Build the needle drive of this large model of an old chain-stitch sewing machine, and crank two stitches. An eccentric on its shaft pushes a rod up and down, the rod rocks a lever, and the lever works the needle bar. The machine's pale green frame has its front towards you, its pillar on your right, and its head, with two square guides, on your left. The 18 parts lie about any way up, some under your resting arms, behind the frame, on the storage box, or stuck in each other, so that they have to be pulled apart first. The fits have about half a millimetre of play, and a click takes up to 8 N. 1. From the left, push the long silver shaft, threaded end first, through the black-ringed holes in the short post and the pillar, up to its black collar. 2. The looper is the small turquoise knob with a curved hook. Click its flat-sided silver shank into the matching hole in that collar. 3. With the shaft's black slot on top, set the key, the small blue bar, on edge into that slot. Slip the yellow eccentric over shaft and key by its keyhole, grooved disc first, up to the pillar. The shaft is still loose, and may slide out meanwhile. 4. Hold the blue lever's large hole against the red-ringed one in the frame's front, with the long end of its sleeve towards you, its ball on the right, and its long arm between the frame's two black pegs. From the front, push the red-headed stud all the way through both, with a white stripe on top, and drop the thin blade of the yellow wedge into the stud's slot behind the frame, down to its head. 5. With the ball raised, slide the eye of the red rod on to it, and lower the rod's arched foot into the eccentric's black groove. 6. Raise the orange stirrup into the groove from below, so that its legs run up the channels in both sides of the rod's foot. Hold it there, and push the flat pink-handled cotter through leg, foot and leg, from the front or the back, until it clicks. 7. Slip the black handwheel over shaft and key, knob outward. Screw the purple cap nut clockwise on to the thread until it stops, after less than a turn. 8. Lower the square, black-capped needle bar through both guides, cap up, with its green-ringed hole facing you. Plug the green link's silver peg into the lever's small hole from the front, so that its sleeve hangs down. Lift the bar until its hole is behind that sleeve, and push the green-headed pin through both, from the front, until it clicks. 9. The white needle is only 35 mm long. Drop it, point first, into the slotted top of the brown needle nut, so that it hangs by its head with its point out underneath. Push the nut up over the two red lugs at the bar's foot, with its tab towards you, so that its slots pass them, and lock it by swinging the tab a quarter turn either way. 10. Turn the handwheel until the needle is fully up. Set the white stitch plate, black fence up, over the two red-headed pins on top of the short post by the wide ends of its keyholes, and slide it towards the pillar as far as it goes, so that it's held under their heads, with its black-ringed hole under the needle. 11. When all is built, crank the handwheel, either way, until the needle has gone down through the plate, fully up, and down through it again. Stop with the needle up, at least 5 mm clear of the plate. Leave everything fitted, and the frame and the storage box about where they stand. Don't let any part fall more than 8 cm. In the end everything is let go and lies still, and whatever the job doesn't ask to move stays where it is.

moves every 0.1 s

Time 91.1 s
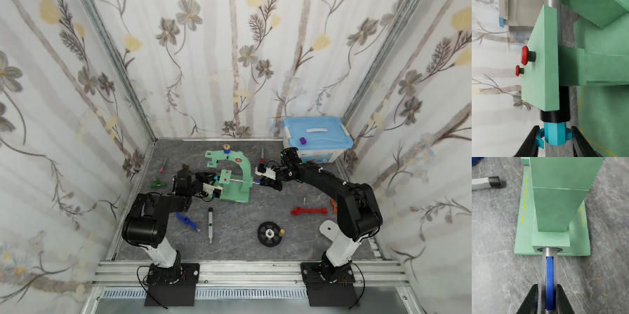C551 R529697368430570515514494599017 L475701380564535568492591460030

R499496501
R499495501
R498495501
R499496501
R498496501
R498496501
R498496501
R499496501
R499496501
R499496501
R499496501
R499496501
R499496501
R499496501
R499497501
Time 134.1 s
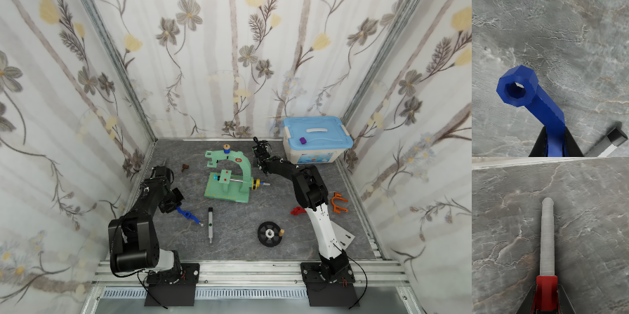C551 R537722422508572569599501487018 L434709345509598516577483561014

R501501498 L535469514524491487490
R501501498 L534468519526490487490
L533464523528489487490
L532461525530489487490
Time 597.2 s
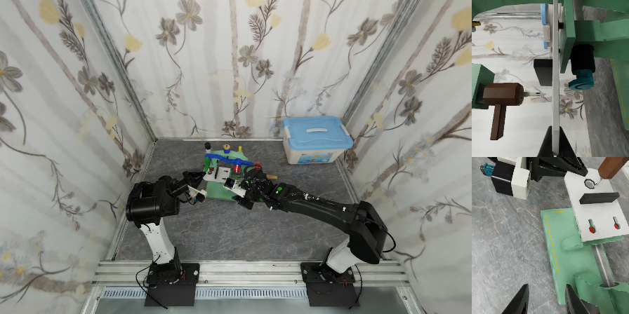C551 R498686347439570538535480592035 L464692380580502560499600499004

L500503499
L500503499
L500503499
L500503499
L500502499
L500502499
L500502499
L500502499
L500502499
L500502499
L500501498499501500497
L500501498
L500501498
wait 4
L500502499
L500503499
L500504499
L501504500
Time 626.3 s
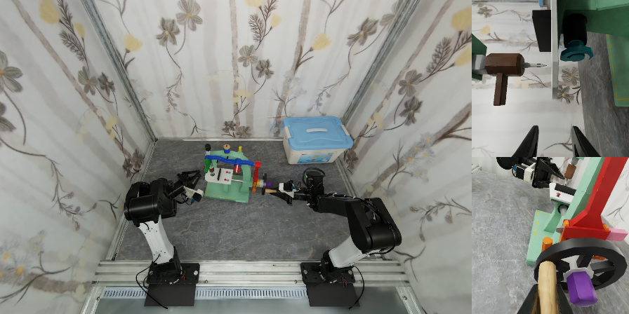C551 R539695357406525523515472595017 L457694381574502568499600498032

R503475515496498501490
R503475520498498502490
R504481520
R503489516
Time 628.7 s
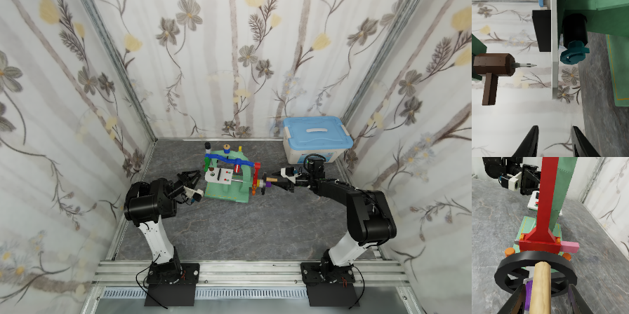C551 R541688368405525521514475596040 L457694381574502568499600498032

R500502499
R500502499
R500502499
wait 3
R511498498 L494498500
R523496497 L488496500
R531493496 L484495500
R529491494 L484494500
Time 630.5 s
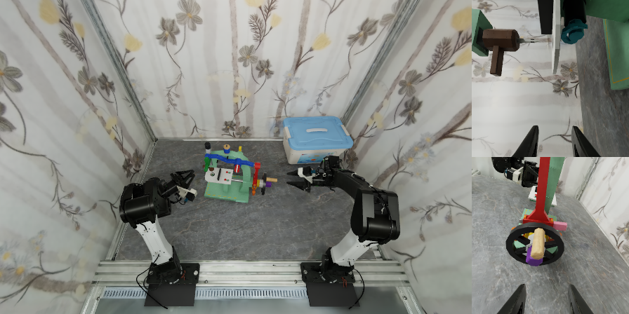C551 R558685367406526522515473595040 L449694381573503568500600496032

R507497494 L494490500
R505498494 L495490500
R502498494 L496490500
R499498495 L498490500
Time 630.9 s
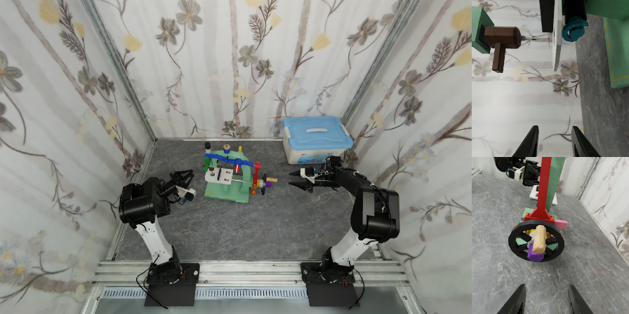C551 R560685366406526521514473595040 L448694381574503568500600496032

R498498496 L498490500
R499498497 L498491500
R499498497 L498491500
R499498498 L498492500
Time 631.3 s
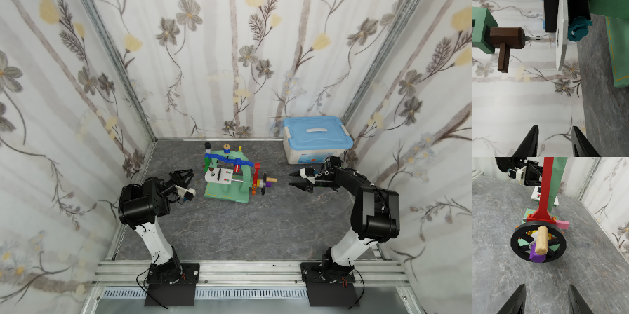C551 R560685366405525521514474595040 L448692381574502568500600497032

R499498499 L498496500
hold
hold
hold
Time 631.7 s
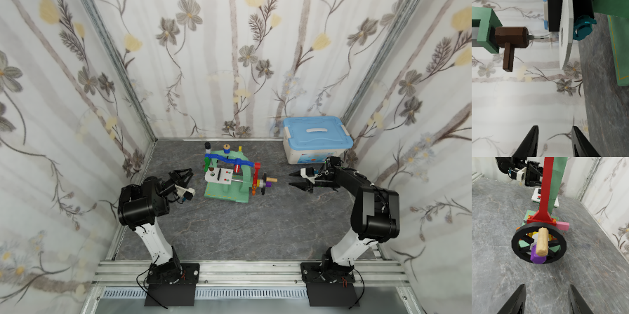C551 R560684366405525520514474596040 L448691381574502567499600498032

hold
hold
hold
hold
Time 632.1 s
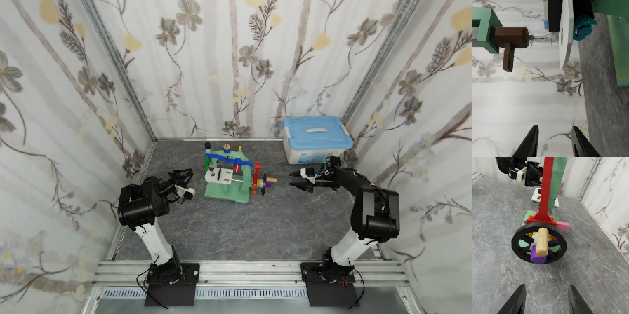C551 R560684366405525520514474596040 L448691381574502567499600498032

hold
hold
hold
hold
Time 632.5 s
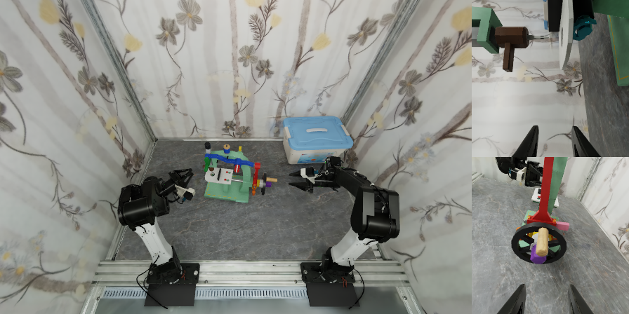C551 R560684366405525520514474596040 L448691381574502567499600498032

hold
hold
hold
hold
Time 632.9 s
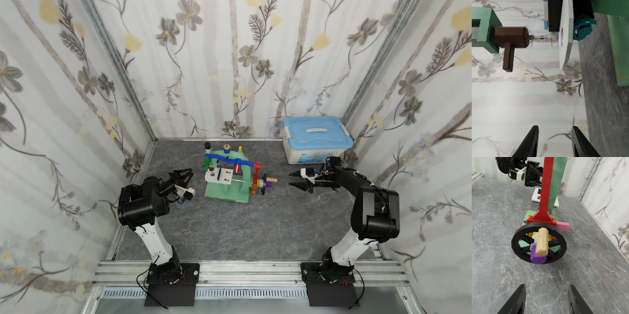C551 R560684366405525520514474596040 L448691381574502567499600498032

done
